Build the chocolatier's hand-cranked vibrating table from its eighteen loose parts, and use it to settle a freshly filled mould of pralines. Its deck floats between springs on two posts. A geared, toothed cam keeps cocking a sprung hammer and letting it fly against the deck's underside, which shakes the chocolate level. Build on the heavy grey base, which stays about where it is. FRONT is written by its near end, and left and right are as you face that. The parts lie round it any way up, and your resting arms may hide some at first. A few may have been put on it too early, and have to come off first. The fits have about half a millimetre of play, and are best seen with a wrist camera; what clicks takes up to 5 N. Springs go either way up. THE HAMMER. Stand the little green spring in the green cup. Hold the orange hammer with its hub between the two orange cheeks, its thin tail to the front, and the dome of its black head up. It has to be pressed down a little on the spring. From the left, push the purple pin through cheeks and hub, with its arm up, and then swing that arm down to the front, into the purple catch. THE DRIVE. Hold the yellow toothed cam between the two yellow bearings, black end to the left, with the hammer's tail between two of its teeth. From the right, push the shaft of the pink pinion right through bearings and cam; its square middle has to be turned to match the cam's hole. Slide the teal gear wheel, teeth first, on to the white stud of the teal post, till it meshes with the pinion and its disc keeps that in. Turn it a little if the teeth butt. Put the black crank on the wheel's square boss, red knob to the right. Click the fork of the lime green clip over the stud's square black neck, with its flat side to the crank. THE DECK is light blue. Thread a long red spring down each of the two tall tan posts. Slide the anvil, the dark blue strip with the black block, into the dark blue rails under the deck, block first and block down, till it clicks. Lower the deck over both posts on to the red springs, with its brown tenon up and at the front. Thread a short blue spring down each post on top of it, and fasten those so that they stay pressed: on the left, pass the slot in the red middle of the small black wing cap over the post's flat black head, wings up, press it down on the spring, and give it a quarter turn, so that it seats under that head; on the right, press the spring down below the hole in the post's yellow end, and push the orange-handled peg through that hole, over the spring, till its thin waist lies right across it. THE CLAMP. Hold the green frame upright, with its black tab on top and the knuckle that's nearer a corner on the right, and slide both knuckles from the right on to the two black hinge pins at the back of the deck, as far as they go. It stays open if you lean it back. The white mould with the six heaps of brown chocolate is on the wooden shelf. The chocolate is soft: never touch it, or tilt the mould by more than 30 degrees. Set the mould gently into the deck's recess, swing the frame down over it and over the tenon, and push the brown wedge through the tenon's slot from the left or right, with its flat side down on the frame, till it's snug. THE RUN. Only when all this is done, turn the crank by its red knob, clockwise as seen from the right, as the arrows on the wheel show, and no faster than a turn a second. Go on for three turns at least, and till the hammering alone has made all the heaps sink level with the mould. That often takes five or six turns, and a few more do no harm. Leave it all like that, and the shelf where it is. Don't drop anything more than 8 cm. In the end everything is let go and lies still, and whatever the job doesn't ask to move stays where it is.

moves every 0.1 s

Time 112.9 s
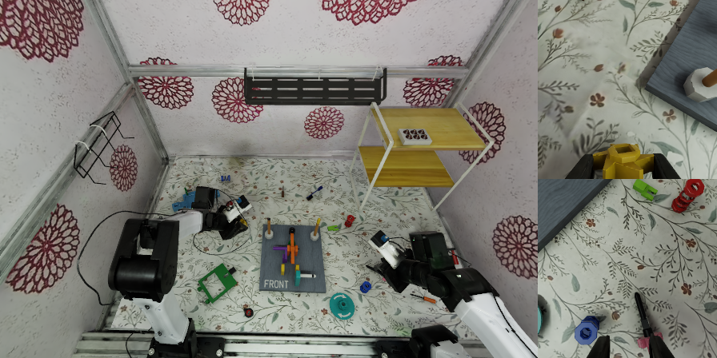C550 R582679320474583549578489561031 L478695364561572535549500413038

R522501483516474504500
R515501484514476504500
R511504488517474502500
R510507492520472501500
